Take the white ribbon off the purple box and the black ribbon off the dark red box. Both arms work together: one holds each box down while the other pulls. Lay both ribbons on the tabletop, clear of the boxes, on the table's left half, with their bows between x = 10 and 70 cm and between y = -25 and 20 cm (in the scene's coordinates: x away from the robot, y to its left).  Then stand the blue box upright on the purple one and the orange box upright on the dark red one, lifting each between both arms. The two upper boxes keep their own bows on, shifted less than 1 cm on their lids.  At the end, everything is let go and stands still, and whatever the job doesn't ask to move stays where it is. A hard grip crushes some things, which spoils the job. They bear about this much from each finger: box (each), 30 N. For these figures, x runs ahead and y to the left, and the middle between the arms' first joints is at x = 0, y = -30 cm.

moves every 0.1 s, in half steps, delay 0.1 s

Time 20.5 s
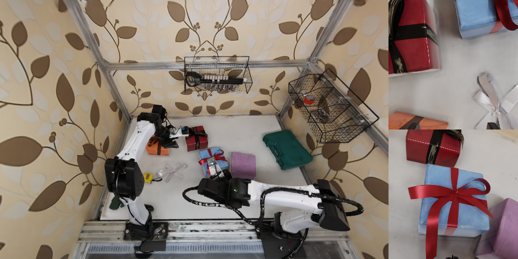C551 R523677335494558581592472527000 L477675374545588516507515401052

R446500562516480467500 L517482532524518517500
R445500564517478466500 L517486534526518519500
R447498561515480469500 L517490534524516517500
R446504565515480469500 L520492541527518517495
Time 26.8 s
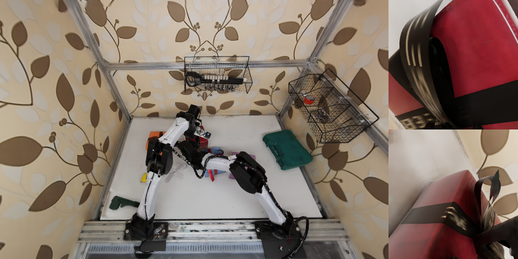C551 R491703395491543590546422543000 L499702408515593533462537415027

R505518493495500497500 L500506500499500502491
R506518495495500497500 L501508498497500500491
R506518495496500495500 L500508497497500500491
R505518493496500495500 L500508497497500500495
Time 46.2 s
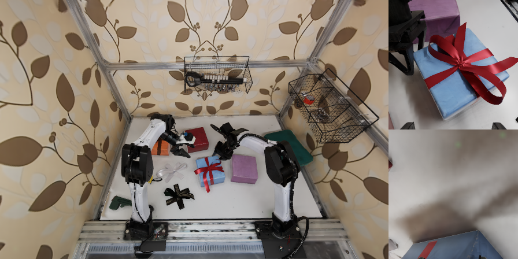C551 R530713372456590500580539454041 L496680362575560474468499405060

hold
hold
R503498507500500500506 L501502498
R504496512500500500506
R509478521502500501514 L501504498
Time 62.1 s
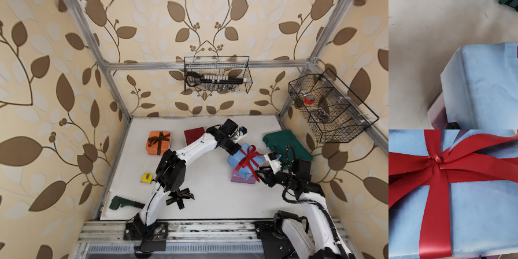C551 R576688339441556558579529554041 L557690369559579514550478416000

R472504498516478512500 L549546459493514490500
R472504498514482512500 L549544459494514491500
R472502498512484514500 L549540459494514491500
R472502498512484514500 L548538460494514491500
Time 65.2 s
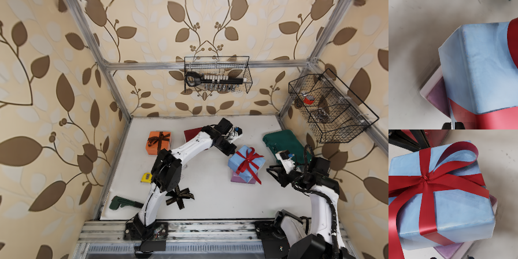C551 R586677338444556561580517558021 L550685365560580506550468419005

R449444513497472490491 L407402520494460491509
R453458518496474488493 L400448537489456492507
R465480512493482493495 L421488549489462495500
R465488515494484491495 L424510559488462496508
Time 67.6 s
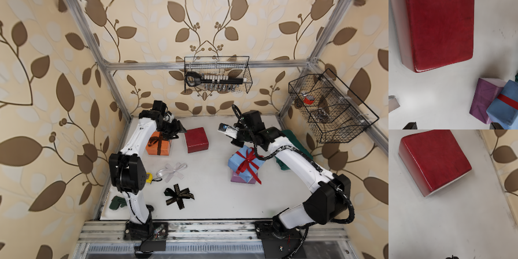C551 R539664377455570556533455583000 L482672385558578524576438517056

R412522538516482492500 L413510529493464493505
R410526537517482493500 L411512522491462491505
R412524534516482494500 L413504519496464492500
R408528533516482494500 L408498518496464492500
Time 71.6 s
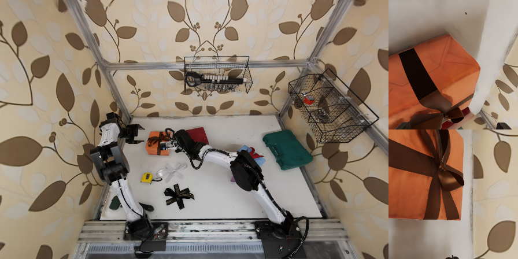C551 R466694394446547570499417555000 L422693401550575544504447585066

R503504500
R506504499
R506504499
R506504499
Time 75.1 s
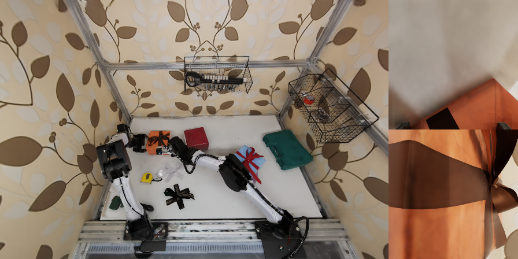C551 R459709397451547573500416554000 L424716401546577545504448585066

R464528472495492504500 L543478488500508493500
R465528470495492504500 L543478488500510493500
R465522470495492504500 L543474488500510493500
R465516470495490504500 L543468488502508494500
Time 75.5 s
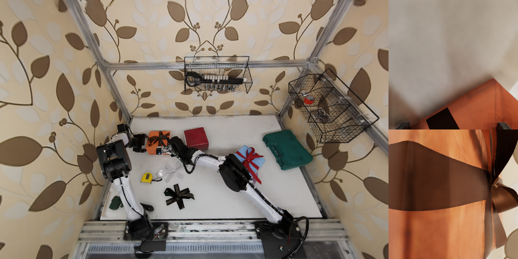C551 R459709397451547574500416554000 L424716401545577545504448585066

R465498470495490504500 L541456490503508492500
R465480470497490505500 L541442490501510491500
R465456470497488505500 L541424490503510490500
R466434471498490506500 L542406493503510490500
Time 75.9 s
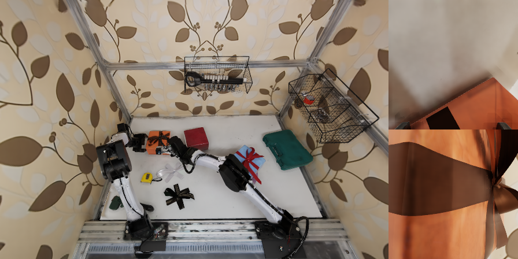C551 R459709397453549573499417555000 L424715400544578544504449586066

R465404473500488507500 L541382497505510489500
R464380472500488510500 L542364500508510489500
R465378470502488511500 L543372498508510489500
R464382467501488513500 L546386494506510487500
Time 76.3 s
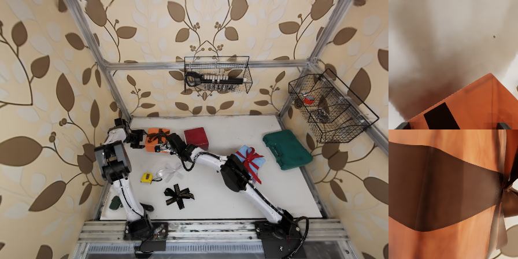C551 R459703398454551573498417556000 L424704401543579544505450586067

R465408466501486513500 L547420489505510486500
R465432466499486512500 L547446489503510485500
R467448464500486510500 L547460492503510485500
R465448466501486513500 L545460495505510486500
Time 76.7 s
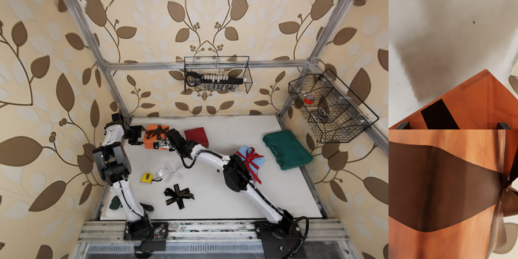C551 R459696398455551573498417556000 L424697400543579544505450586067

R462444468502486514500 L543458498508510486500
R462442468502486514500 L543458501509510487500
R462444471502488514500 L540458502509510487500
R462446471502488514500 L540458502509510487500
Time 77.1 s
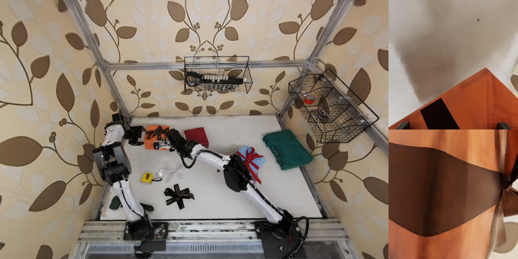C551 R460696397455552573497418557000 L424697400543579543505450587067

R462448471504486515500 L539458501509510487500
R462452471504488515500 L539458501509510487500
R464454472504488515500 L539458501509508487500
R464454472504488515500 L539458501509508487500
R464454472504488515500 L539460501509508487500
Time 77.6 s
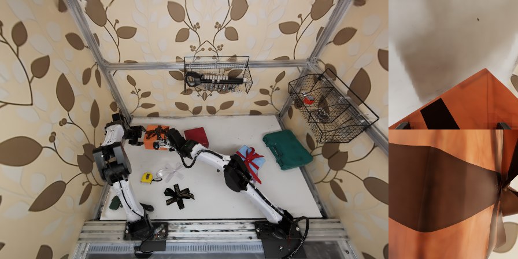C551 R460695397455552573497418557000 L425697400543579543505450587067

R464456472502488514500 L539460501509510487500
R464458472502488514500 L539464501508510486500
R464460472502488514500 L539464501508510486500
R464460472502486514500 L539464501508508486500
R469454471502486514500 L543452501506508487500
R473446469502486511500 L548440502506508487500
R494434471501482513500 L565424505507506490500
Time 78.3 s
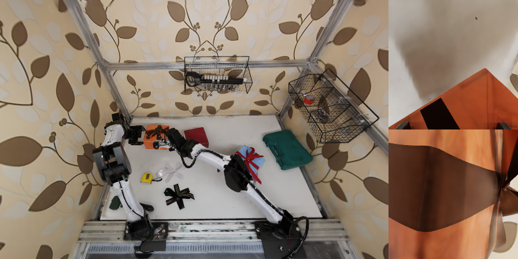C551 R460694397455552573497418557000 L425696400543579543505450587067

R510430473501478513500 L579414507507504490500
R532436479501474513500 L603422507507502490500
R541440487504472515500 L615430511508498489500
R522452486506472516500 L596446509508498489500
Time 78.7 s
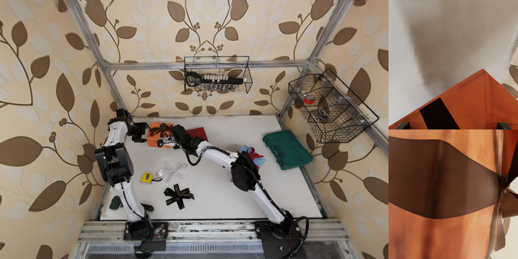C551 R468688396454553571497419558000 L433689401543580542507450587067

R522464483507470515500 L597464508506496487500
R521470481507470515500 L596476509505494486500
R517472476506470512500 L593480510506494487500
R523466482508470513500 L602470516511494488500
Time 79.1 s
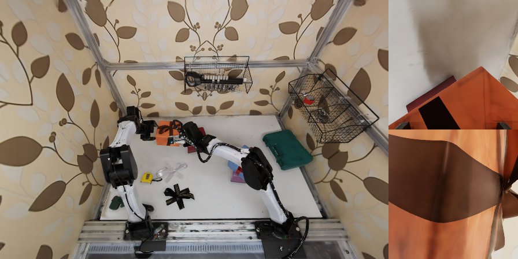C551 R481687398452553570495419559000 L445688401542580542505451587067

R524462483510470514500 L604460520514494488500
R517466480507470515500 L594458520515496489500
R521468481507468515500 L599456523516496487500
R524472480507466515500 L601458523518496486500
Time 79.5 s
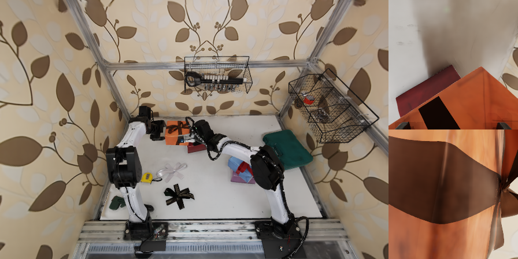C551 R493686400450553569494419558000 L458688401541581543502452588067

R515476476506468512500 L594458520516496487500
R519476477506468512500 L600456525519496487500
R521474478506468512500 L602454529520496485500
R513476475505468511500 L595454528520498485500
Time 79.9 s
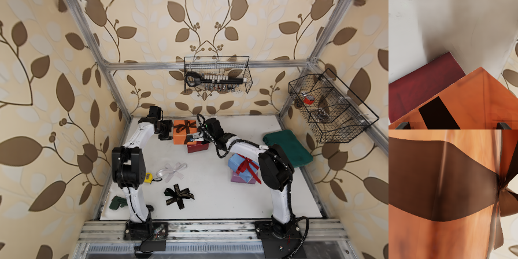C551 R504686401448553567493419558000 L469688402539581544499453588067

R517480476505466511500 L602460533520496485500
R519486474505466511500 L605468535520496485500
R505490469503468510500 L591468535519498484500
R493506468501470508500 L579494534516500484500
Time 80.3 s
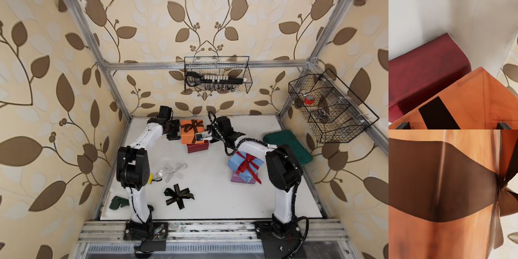C551 R515686403445552566491419557000 L480687402537581546496452588067

R478518465501470508500 L562516534512500486500
R472524463500470507500 L556524532511502488500
R469530461495472507500 L549524528512504486500
R465536460494474505500 L543520526514504488500
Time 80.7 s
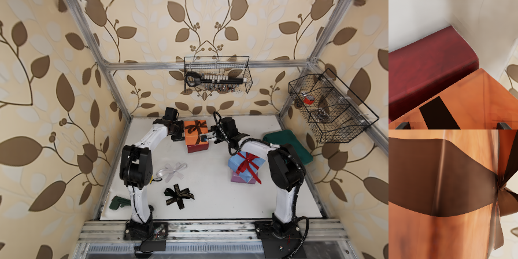C551 R518689403444551565490418556000 L483691402536581545494453588067

R465544460490476503500 L541518522514506488500
R466550461489476502500 L541516522513506489500
R466554461489478502500 L542516520511506488500
R465556463487478501500 L541516519510506490500
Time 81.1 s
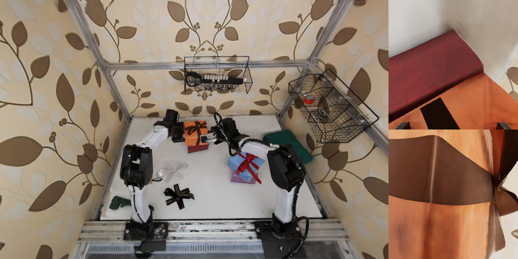C551 R518689403443551564490418556000 L484694403536581546493453588067

R468560462486478502500 L539518518508506489500
R467562464486478502500 L540518516508508489500
R468564462484478501500 L540520516508508489500
R466566461484478501500 L540520513508508489500
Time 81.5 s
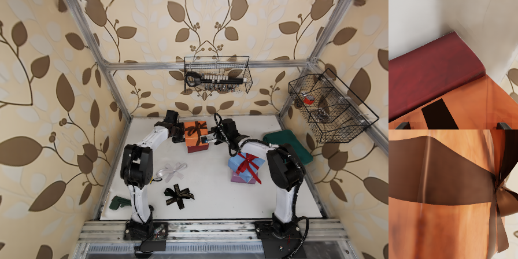C551 R518691403442551564489418556000 L484695403536581547493452588067

R467564460484480501500 L540518513508508489500
R467562460484480501500 L540514513507508490500
R467560460484480501500 L538512512507508490500
R467560460483480500500 L539512511505508489500
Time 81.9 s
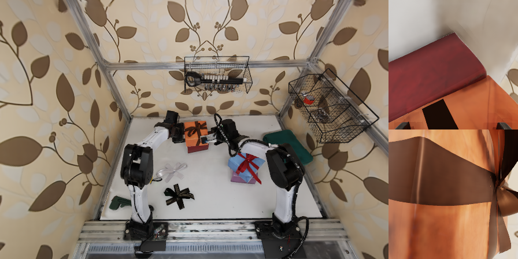C551 R518691403442551564490418556000 L484696403536581547493452587067

R467560460483480500500 L538512512505508489500
R467560460483480500500 L539512511505508489500
R467560460483480500500 L539512511505508489500
R467560460483480500500 L539512511505508489500
R480536476490488500500 L523508506505504493500
R493514490497496500500 L508502503501502498500
R495510494 L506502502
R501506496499496502500 L500500500
R508502499499496504500 L491500499505502496500
R522502501500492507500 L478500497509504491500
R534502500499488512500 L465500497514506488500
R537500499499490509500 L464492502513506489500
R533496499499494504500 L467476516515502493500
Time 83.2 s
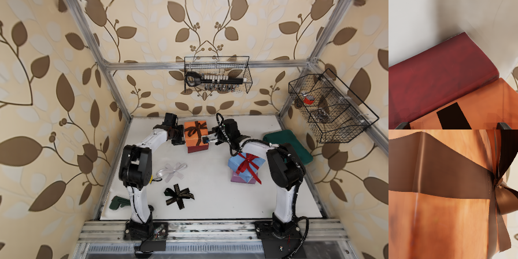C551 R519691403438548561491418556000 L483698400540580545494453588067

R534472500502498501514 L462446522518498498500
R537450499501502498508 L459426520517498500500
R554424489501504498540 L447400509516496502513
R569410483500504497536 L434382500515494503513
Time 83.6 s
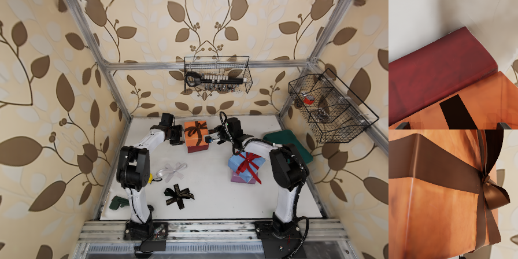C551 R521687402434546559491417555018 L482694399545577545494452588070

R584412471498504496540 L421384483512494504516
R593424463496504495540 L413398467508494506510
R580458463495504494536 L422430469505496506506
R568488467490504493517 L434456475503496507500
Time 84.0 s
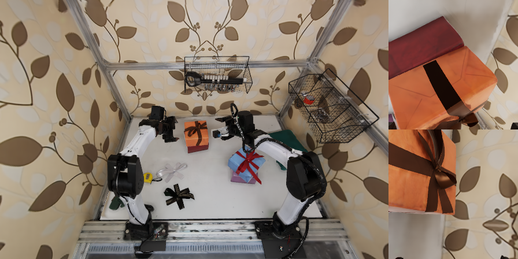C551 R530669398434542562494414551080 L474677396545575549493449585089

R546524476487502491500 L453478491503498507500
R533542484484504491500 L464488502504496505500
R529544494487504491500 L469486510508496506500
R528538495489506492500 L470484515510494507500
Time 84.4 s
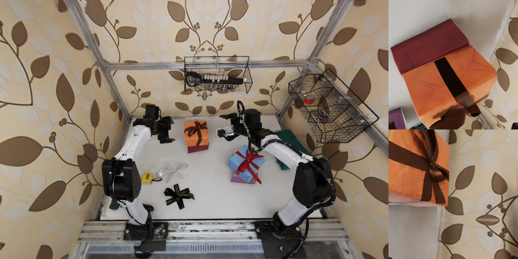C551 R534665395433543561493415552090 L471674392545576546494451587089

R527532497490506493500 L470484515511494505500
R526530499492506494500 L468484517511494505500
R523526499493504495500 L471484516511494505500
R517514500496504495500 L481486513509496504500
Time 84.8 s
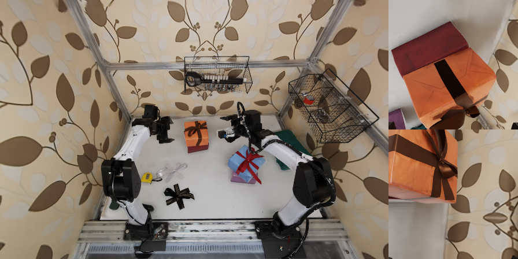C551 R536668394434546560492417555090 L469674392545576547493450587089

R509504501 L490490510507498505500
L497494508
R500496503 L498496506
R500494503
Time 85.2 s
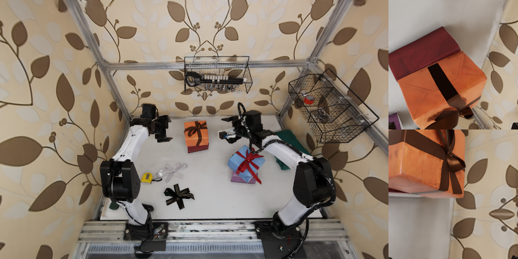C551 R537670394436548560491418556090 L467672393543575550493447585089

R500494503
R499494502 L501504498
R499494502 L501504498
R499494502 L501504498
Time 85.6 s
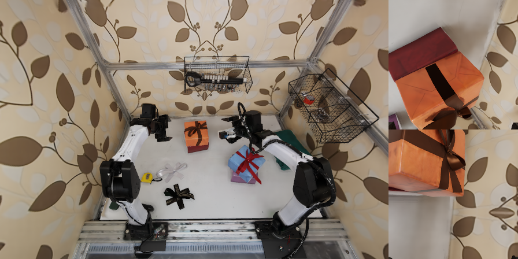C551 R538670394436548560491418556090 L467672394542575551493447584089

R499494502 L501504498
R499494502 L501504498
R499494502 L501504498
R499494502 L501504498
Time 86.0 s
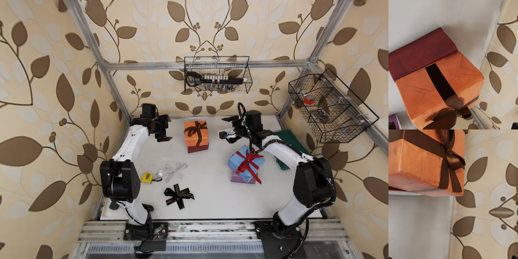C551 R538670394436548560491418556090 L467672394542575551493447584089

R499494502 L501504498
R500496500 L501504498
R499496502 L501504498
R499496502 L500504500
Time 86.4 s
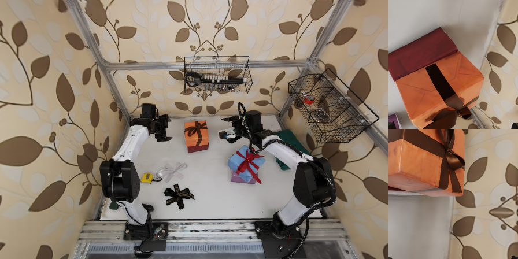C551 R538670394436548560491418556090 L467672394542575551493447584089

L500504500
hold
hold
L501504498
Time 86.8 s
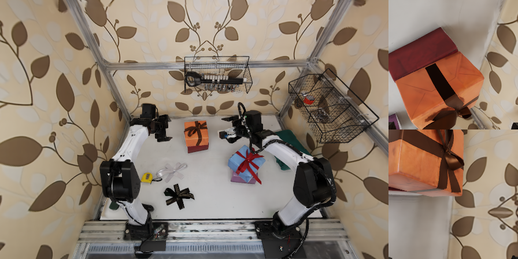C551 R538670394436548560491418556090 L467672394542575551493447584089

L501504498
done
